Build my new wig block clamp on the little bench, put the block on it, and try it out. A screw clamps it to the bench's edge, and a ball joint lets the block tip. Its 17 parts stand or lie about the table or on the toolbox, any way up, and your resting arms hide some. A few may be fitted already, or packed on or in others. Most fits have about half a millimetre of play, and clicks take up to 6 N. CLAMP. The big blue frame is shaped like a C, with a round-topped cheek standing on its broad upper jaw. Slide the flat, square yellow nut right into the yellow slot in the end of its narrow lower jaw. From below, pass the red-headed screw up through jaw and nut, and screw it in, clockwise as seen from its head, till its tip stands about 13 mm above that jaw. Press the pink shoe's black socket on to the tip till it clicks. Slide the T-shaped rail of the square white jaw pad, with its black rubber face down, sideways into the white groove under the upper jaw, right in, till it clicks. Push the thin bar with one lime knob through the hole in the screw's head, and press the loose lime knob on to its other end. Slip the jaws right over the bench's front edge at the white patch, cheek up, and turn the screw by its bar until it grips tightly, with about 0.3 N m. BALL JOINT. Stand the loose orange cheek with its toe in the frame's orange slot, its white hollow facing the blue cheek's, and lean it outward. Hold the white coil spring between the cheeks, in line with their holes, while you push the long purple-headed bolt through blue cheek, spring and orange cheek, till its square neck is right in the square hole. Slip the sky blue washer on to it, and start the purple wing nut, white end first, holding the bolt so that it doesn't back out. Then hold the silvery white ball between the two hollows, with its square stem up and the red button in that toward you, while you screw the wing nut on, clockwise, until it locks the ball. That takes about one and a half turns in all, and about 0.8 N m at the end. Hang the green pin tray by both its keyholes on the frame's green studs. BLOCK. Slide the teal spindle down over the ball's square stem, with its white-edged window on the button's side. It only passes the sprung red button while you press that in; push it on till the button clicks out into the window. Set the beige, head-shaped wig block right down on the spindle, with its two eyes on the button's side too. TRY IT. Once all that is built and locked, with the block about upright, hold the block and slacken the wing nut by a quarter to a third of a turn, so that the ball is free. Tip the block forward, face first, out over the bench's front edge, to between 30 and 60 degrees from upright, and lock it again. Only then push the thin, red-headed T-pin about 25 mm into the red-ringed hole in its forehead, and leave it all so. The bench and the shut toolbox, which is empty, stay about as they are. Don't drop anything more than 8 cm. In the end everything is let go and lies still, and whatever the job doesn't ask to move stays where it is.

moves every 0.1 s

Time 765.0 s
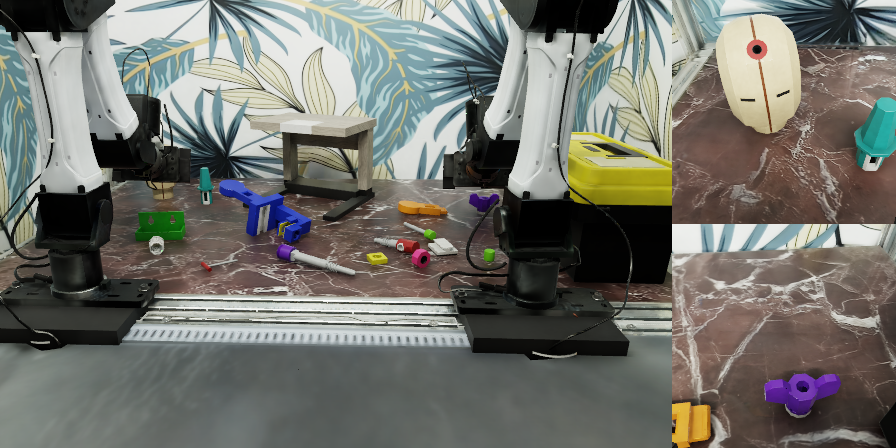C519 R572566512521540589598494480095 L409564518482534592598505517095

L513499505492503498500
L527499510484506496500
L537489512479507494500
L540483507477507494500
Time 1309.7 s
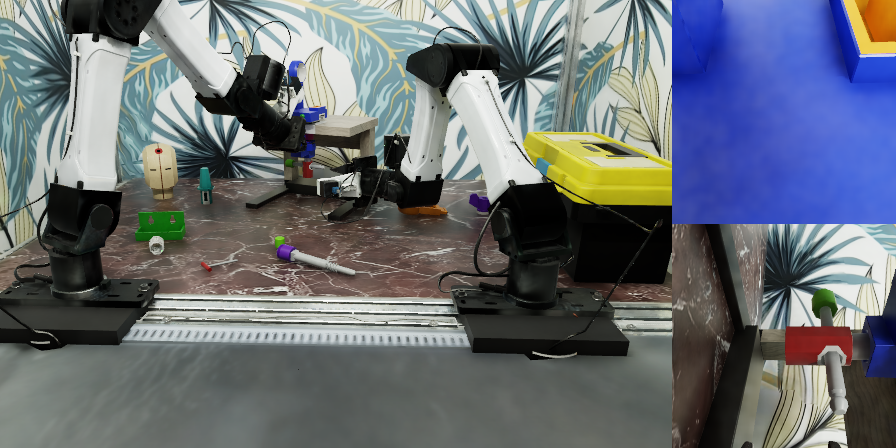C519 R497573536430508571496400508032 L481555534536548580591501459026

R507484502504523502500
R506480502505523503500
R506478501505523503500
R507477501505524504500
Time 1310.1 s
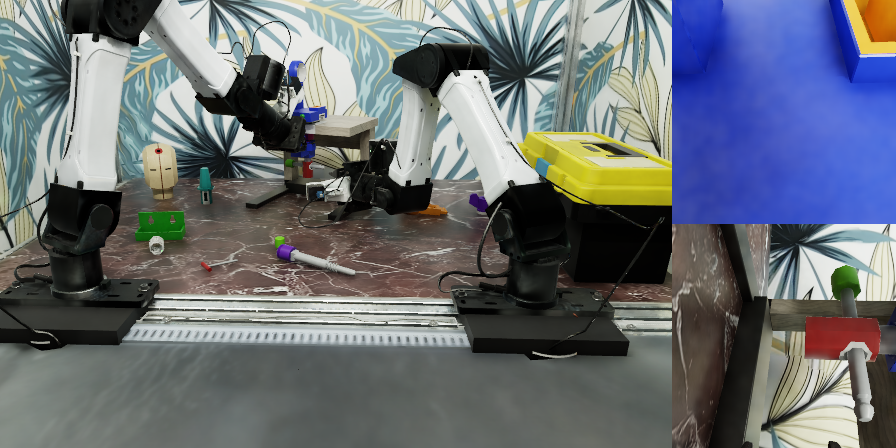C519 R497575536446510583495401509032 L481555534536548580591501459026

R508478500504524504500
R509477500505524504500
R509478500504524504500
R509479500504524504500
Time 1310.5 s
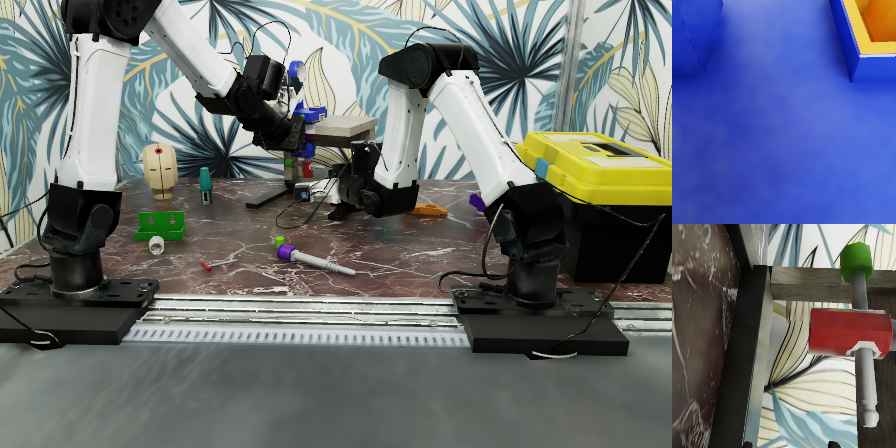C519 R497575536462510592494401509032 L481555534536548580591501459026

R507479499504523505500
R505479500504522505500
R502481500504519505500
R501486500503517505500
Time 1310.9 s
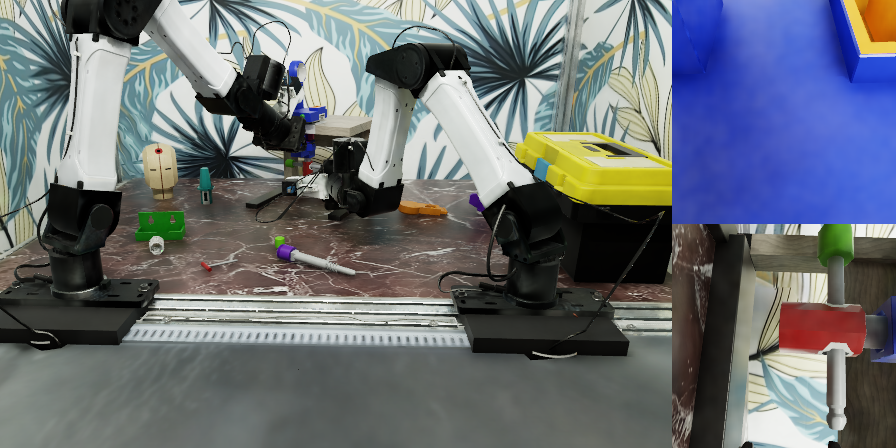C519 R496571536481506598496400506032 L481555534536548580591501459026

R501490499502514504500
R502495499501509503500
R504500499500506502500
R504501499500504502500
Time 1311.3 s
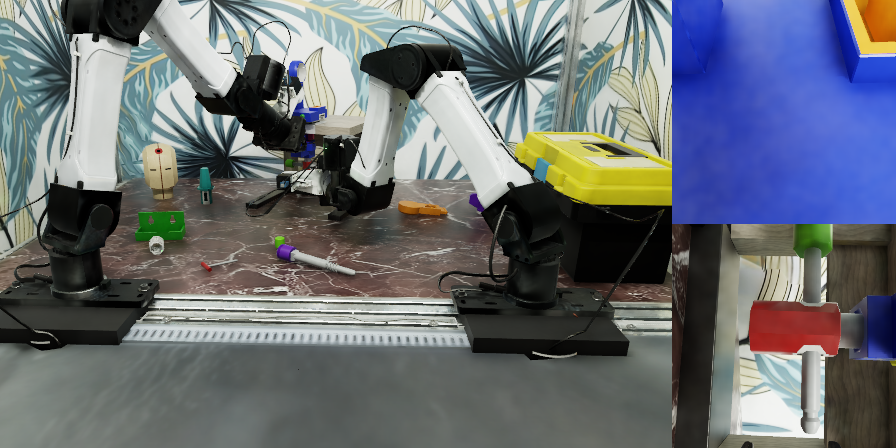C519 R496569536490504599497400504032 L481555534536548580591501459026

R502500499500502502500
hold
R499498499
R498498499
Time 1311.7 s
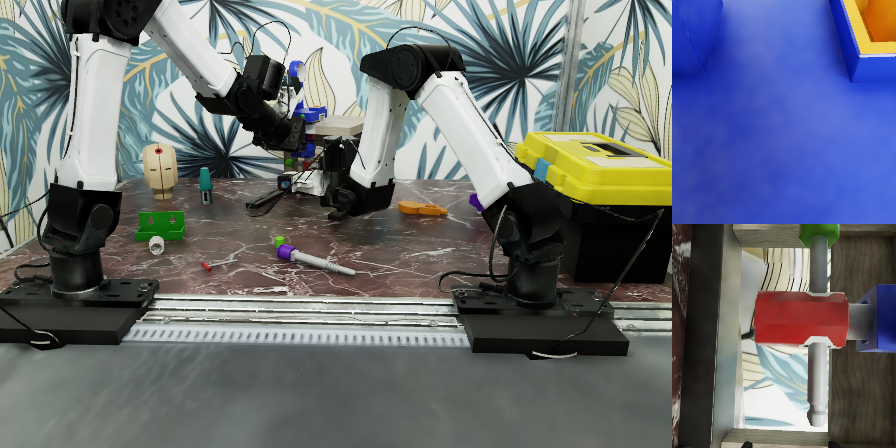C519 R497569536491505600498400505032 L481555534536548580591501459026

R498498499
R498498499
R499498499
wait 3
R498495500502501501500
R497491501503501502500
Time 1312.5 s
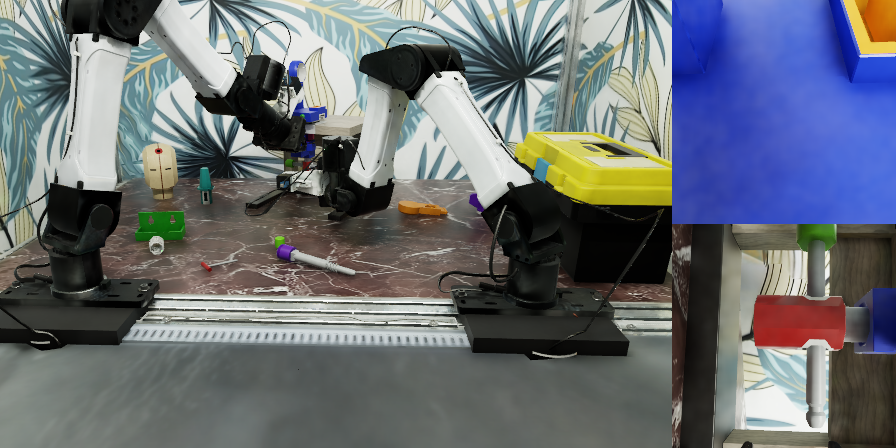C519 R496569536491504600499400504032 L481555534536548580591501459026

R494492503503502501500
R493494504
R493497505
R494501504
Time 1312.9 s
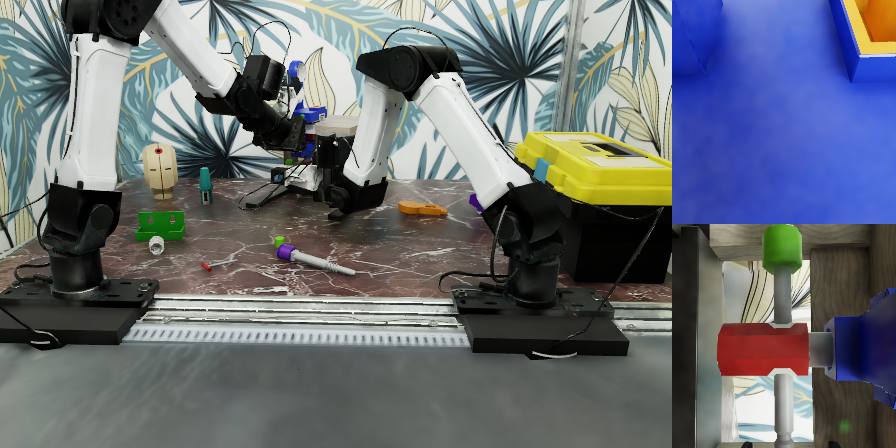C519 R494566537492501600501400501032 L481555534536548580591501459026

R496503504
R495504504
R494505504
R495506503498501498500
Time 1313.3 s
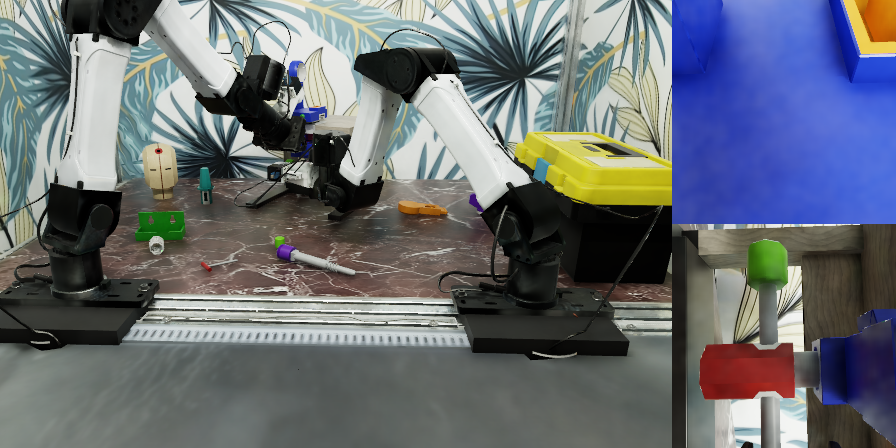C519 R492565538493500600503400500032 L481555534536548580591501459026

R496507502498501497500
R499508501498501497500
R500508501498501497500
R501508501498501497500
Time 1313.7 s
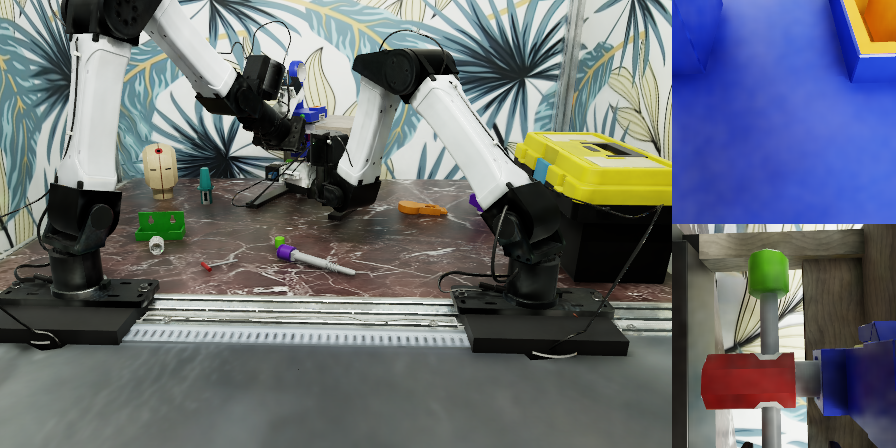C519 R491565538493500600502400500032 L481555534536548580591501459026

R500507501498501497500
R500506501
R500504500
hold
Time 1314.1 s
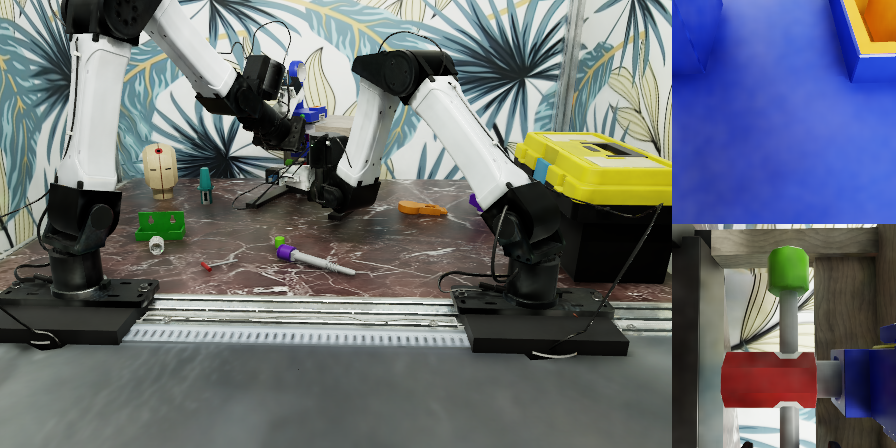C519 R491567538494502600501400502032 L481555534536548580591501459026

hold
hold
hold
R500499500500499500495
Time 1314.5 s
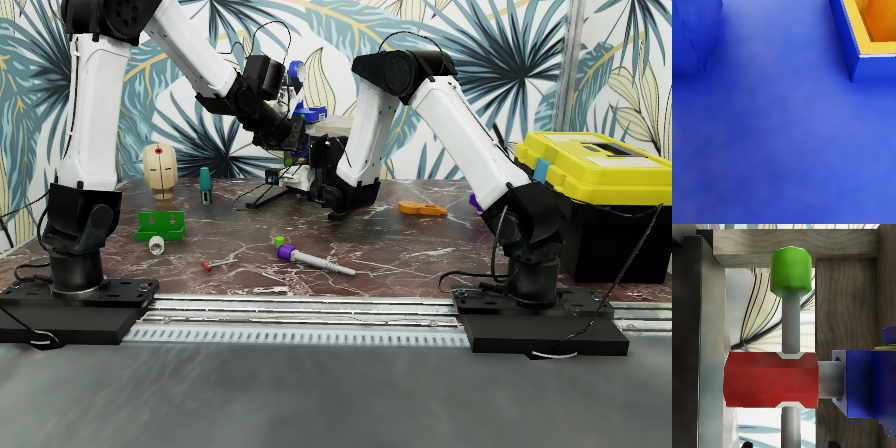C519 R491567538494502600500400502032 L481555534536548580591501459026

R500499500500499501495
R500499500500500501490
R500499500500500501490
R500499500500500501490
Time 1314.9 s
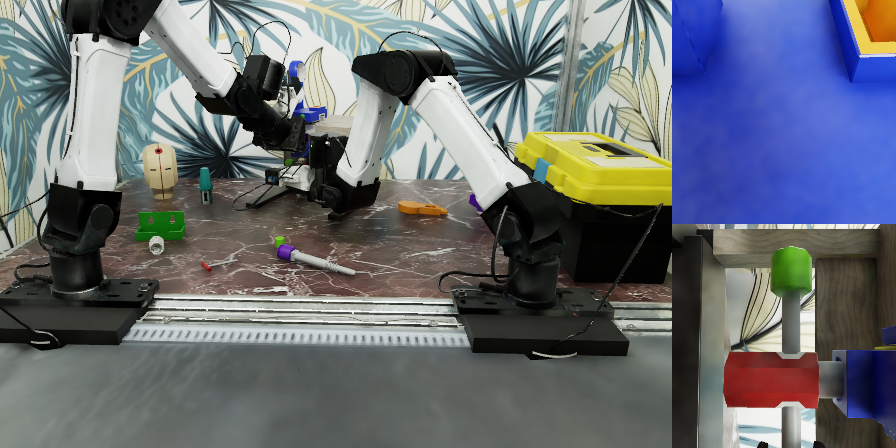C519 R491567538494502600500400502018 L481555534536548580591501459026

R500499500500500501491
R500499500500500501492
R500499500500499501494
R500499500500500501495
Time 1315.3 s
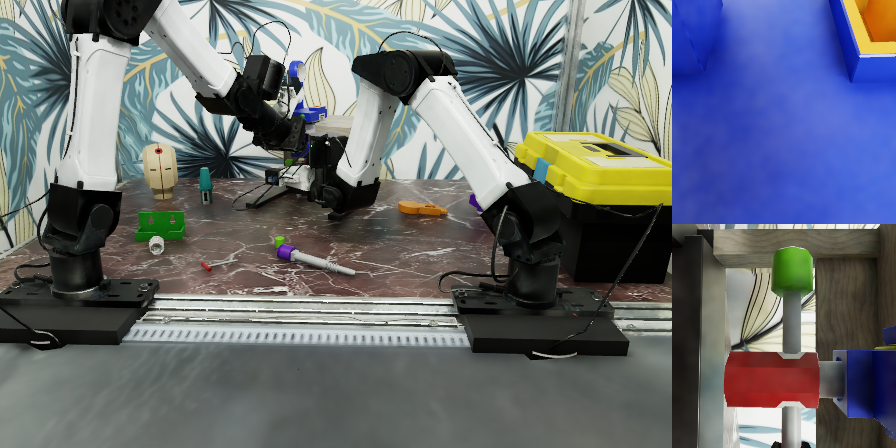C519 R491567538494502600500400502008 L481555534536548580591501459026

R500499500500500500495
R501499500500500500495
R500499500500500500495
R500499500500500500505
hold
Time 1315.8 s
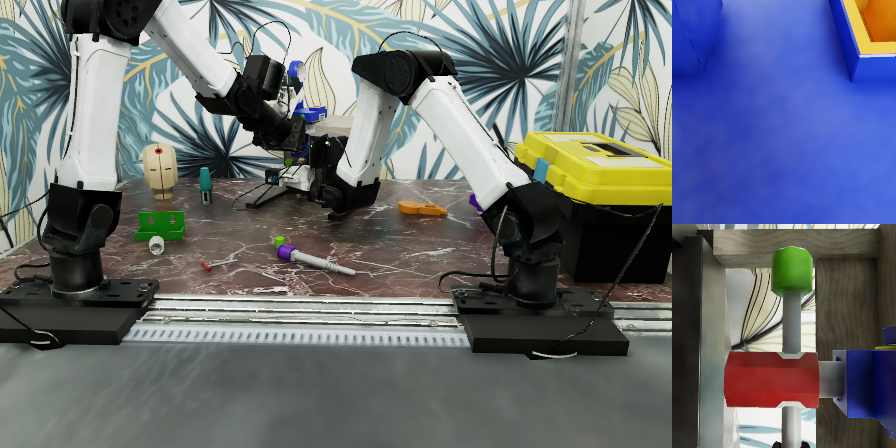C519 R491567538494502600500400502007 L481555534536548580591501459026

hold
hold
R499499502501496500500
R498498503501491501500
R499498503501489500500
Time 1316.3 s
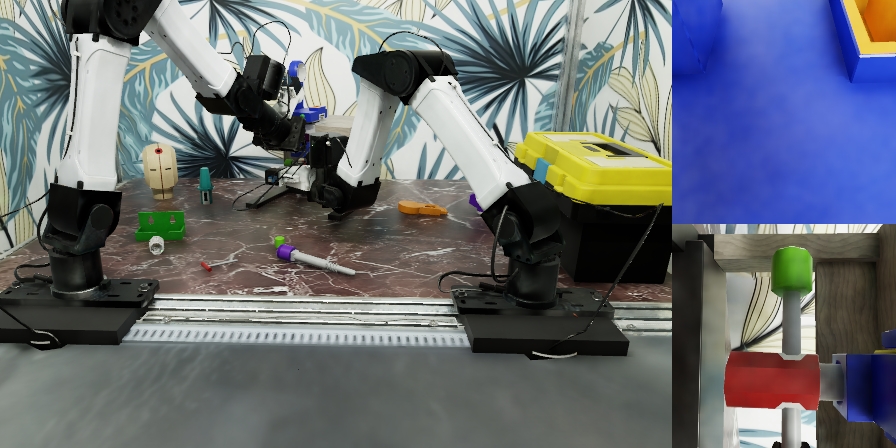C519 R491567539491502600500400502007 L481555534536548580591501459026

R498498502501487500500
R498497501501488500500
R498497501500488500500
R498497501500488499500
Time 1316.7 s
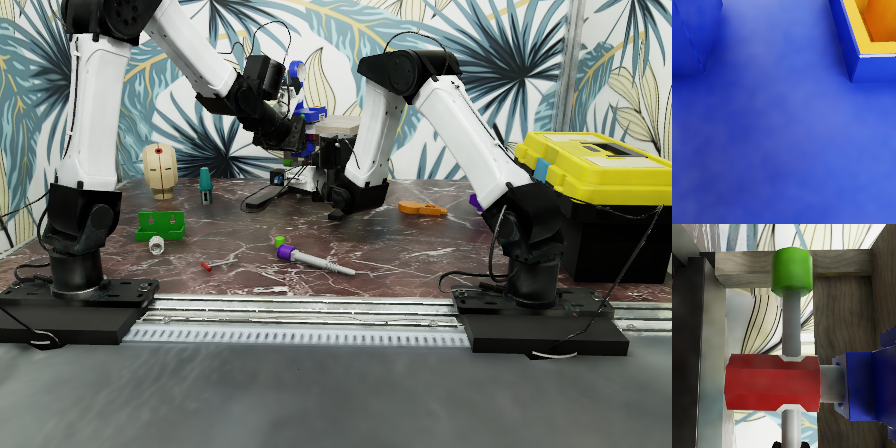C519 R491567539482501598501400501007 L481555534536548580591501459026

R498497501500488499500
R498498501500488499500
R498497501500488499500
R498498501500487499500
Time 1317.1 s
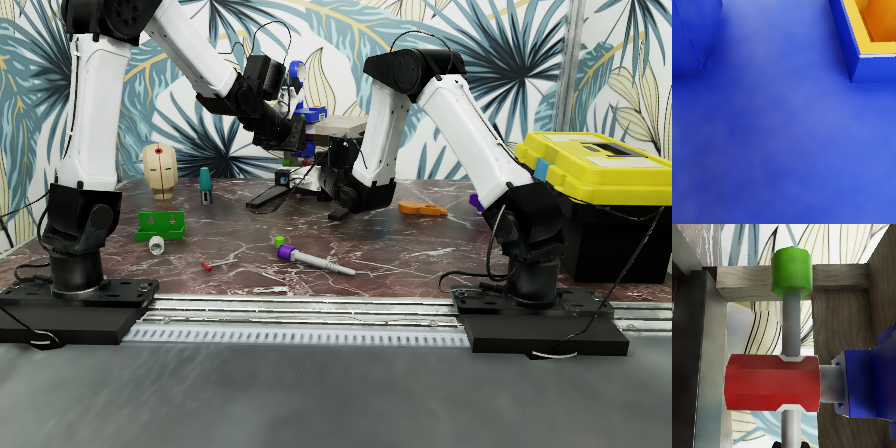C519 R491567540473501596501400501007 L480555534535548580591501459026

R498498501499487499500
R498498500499487499500
R498498500499488498500
R498498500499488498500
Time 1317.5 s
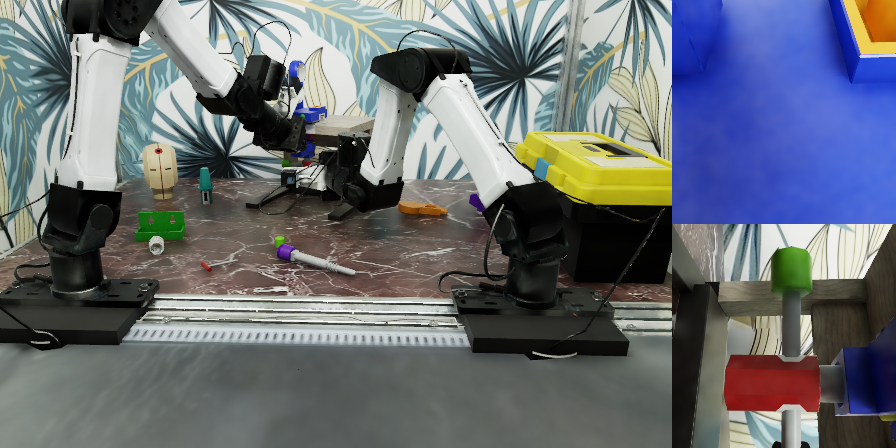C519 R491567541465501594502400501007 L480555534535548580591501459026

R498499500499488498500
R498499500499488498500
R498499500499488498500
R497500500499488498500
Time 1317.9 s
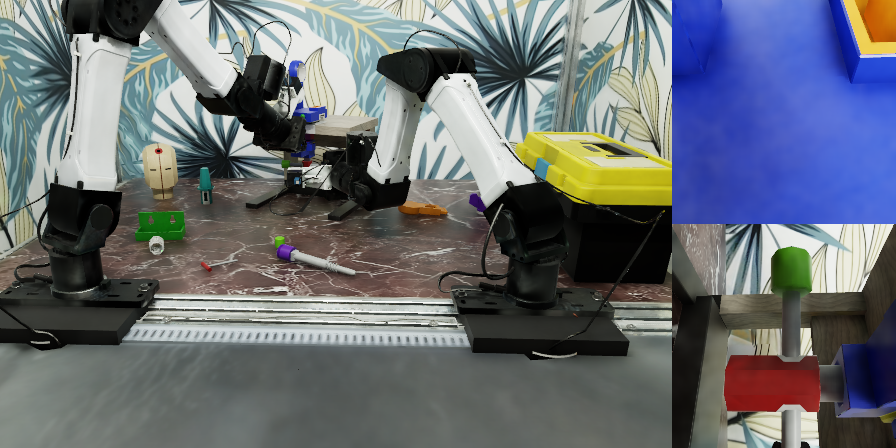C519 R491567542455500589501400501007 L480555534535548580591501459026

R497500500499488498500
R497500500499489498500
R497500500499488498500
R498500501499489498500
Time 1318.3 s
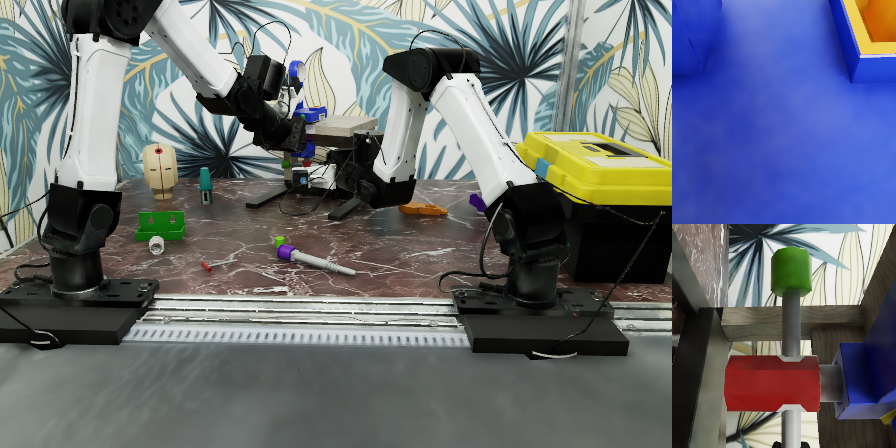C519 R491567542447501585501400502007 L481555534535548580591501459026

R498500502499489498500
R499499503499490499500
R500499504500491499500
R500499503500493499500
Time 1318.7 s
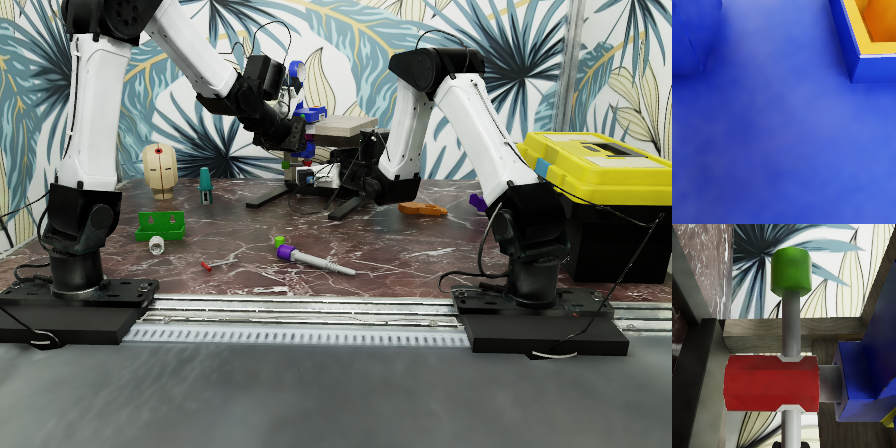C519 R491567543440502580501400503007 L481555534535548580591501459026

R501499502500496499500
hold
hold
R501499502
